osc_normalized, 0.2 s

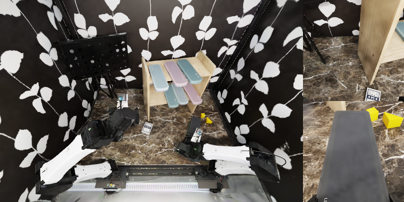R 203 -218 93, 82 -33 -47, -40 -91 -6, 69. L 215 188 389, 90 -7 -44, -7 -100 1, 88. Camera -138 79 887, 64 -2 -77, -1 -100 1

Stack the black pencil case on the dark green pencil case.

[-0.034, -0.001, -0.148, -0.116, 0.071, 0.039, 0.39, 0.000, 0.000, 0.000, 0.000, 0.000, 0.000, -0.87]
